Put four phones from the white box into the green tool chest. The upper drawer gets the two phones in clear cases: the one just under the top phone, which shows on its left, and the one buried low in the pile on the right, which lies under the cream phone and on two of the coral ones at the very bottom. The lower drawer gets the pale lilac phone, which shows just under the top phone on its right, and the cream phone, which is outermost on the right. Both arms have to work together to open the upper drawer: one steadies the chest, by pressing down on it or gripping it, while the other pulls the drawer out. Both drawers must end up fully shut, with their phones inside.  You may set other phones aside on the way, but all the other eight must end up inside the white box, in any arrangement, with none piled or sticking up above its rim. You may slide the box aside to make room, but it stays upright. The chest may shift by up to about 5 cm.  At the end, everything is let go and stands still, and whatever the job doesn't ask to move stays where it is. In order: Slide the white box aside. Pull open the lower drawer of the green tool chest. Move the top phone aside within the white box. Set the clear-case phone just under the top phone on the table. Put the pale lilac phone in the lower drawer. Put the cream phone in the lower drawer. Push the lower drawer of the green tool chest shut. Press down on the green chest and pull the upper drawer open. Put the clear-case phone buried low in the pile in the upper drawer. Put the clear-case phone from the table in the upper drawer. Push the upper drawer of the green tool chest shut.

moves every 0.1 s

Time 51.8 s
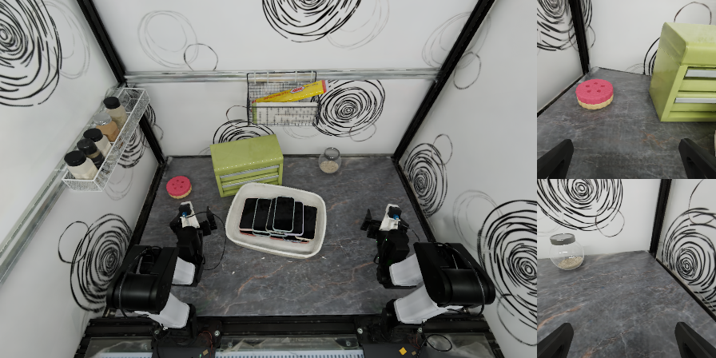C550 R601691369523514596597499477094 L432692371479516597597494522093

R490499499496500501500 L506500502496502500500
R480499498491500502500 L512499504491504501500
R468497497486500503490 L520496507486507501492
R464499497480502505490 L527494510483510501492
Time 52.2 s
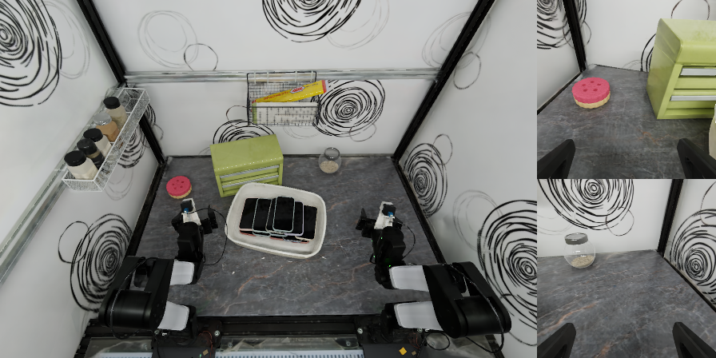C550 R593687369518518597598500481087 L435689373482521596598495519088

R477509496480504504495 L521503507483508501495
R479518492475505503494 L522514504478509502494
R477523489472506502494 L525517502475510502494
R479515491478505502500 L523509502481509502500
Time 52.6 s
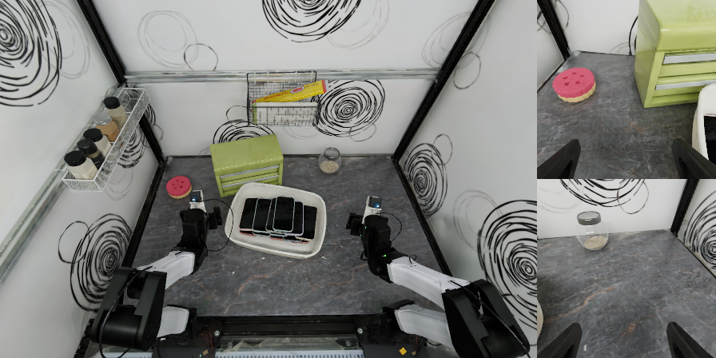C550 R581688369516538591598500483079 L441690375489538592599499512081

R476505491480505503500 L524501503482509502495
R476506489479506503500 L525503502480510502495
R480504490483505502500 L522501502483509502500
R476503491481504502500 L524502502482510502500
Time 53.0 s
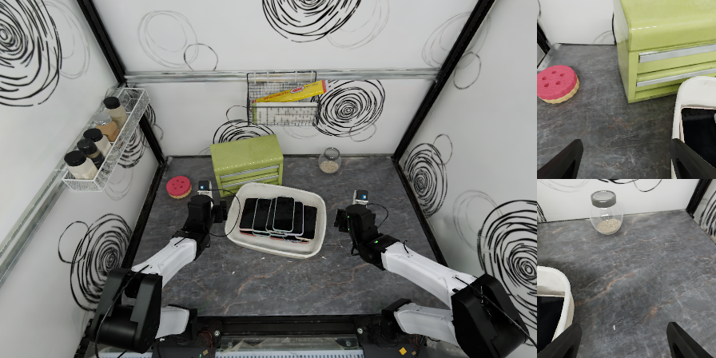C550 R571687368514553583598501482079 L448688378496550586600501504076

R475507488478505502500 L525509500478510502500
R477504490482504501500 L522508500481509502500
R474501490482504502500 L523504500481510502500
R474504487480504502500 L524505499479511502500
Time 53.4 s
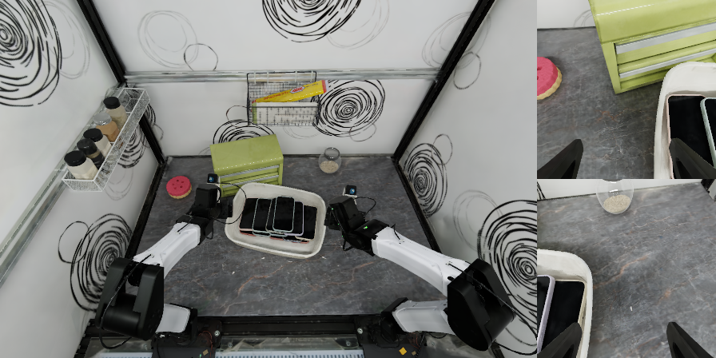C550 R562688367513567573598501481079 L454689380502565576600502496076

R478503490483503501500 L522504499482509502500
R474510489483503502500 L524509499481510502500
R474520486481502502500 L525517496479511502500
R479518489484502502500 L520515497483509502500
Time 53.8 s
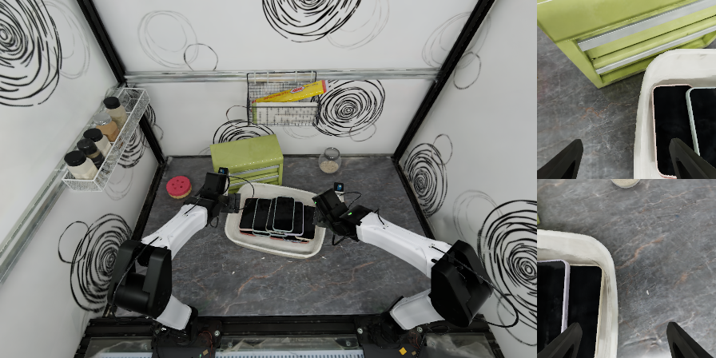C550 R553691366512578561598500481079 L461691382507577564599501487076

R488521491489502502500 L514521495488507501500
R497521492494502501500 L508524493492505501500
R497523495497501501500 L506526496495504501500
R498523496 L506523497496503501500
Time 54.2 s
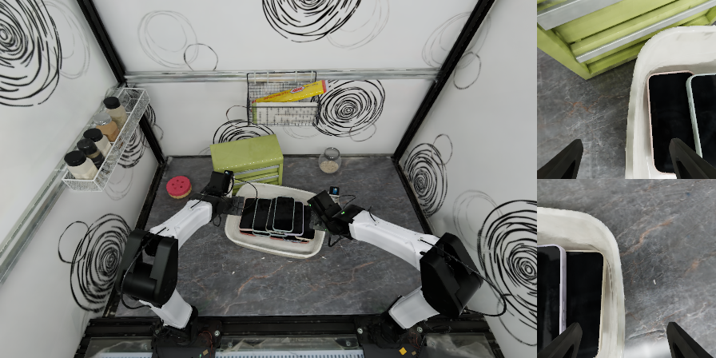C550 R552696364512583555598499479079 L463698381509582556599501484076

R497519498 L505520498498503500500
R495514501 L506514502
R495513501 L505513502
R496513500 L504513502
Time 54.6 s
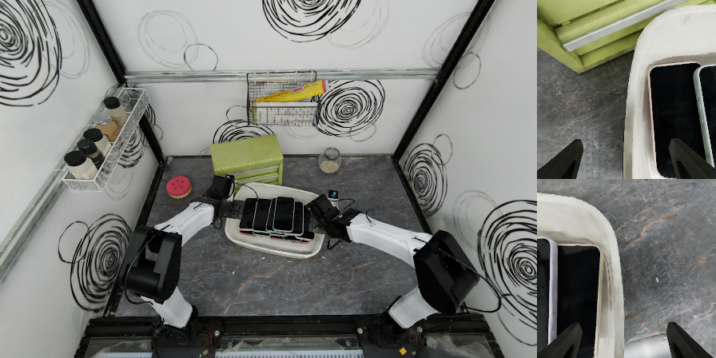C550 R551701364512583555598499479079 L463702380509583555599501483076

R497513500 L504512502
R497512500 L504511502
R497512500 L504511501
R497511499 L504510501
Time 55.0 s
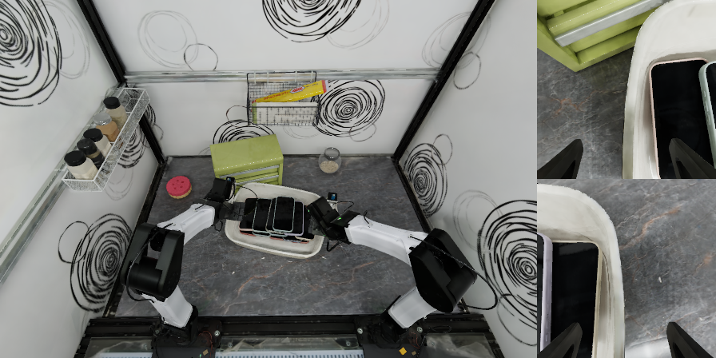C550 R551703364512583555598500479079 L463705380509583555598501483076

R497508499 L504507501
R497506499 L504505501
R498505499 L503503501
R498505499 L503504500
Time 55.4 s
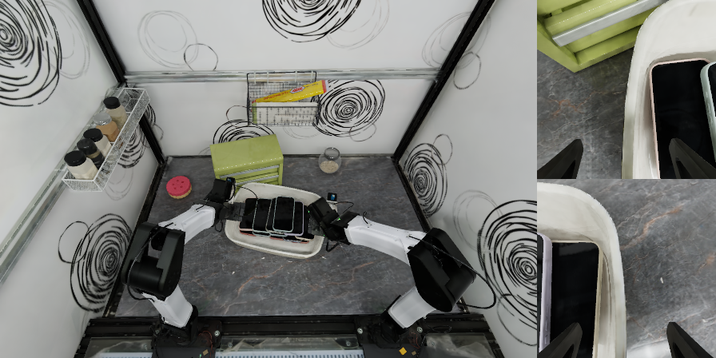C550 R551704364511582556598500479079 L463706381509582556598501483076

R498505498 L503504499
R499505498 L503504499
R499504498 L503504499
R500502499 L503502500
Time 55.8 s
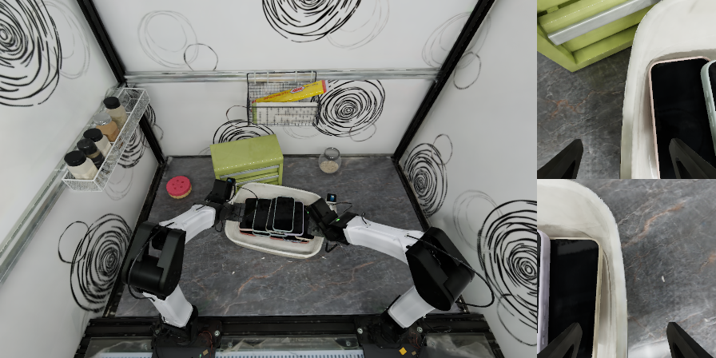C550 R551705364512583555598500479079 L464706381510583555598501482076

L502501500
hold
hold
hold
R500500500499500500460 L500500500500500500460
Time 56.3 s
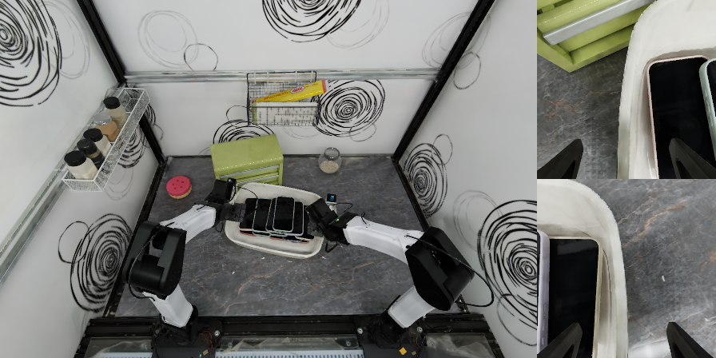C550 R551705364512583555598500479070 L464707381510583555598501481067

R500500500499500500460 L500500500500500500460
R500500500500500500460 L500499500500500500460
R500499500500500500460 L500500500500500500463
R500499500500500500469 L500500500500500500473
